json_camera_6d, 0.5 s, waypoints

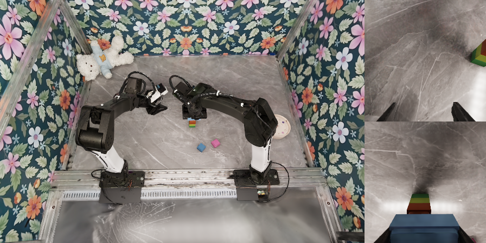R 56 -28 988, 2 26 97, 100 -4 -1, 63. L -98 -90 1026, 71 2 70, 40 81 -43, 60. Camera 959, 0 -46 -89
{"right": {"position": [0.056, -0.028, 0.988], "rotation": [-0.040, -0.965, 0.260, 0.999, -0.044, -0.011], "gripper": 0.063}, "left": {"position": [-0.098, -0.090, 1.026], "rotation": [0.576, -0.590, -0.567, 0.399, 0.807, -0.435], "gripper": 0.060}}

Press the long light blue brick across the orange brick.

{"right": {"position": [0.051, -0.023, 0.992], "rotation": [-0.038, -0.967, 0.252, 0.999, -0.040, -0.004], "gripper": 0.022}, "left": {"position": [-0.098, -0.090, 1.026], "rotation": [0.576, -0.589, -0.567, 0.398, 0.808, -0.434], "gripper": 0.061}}
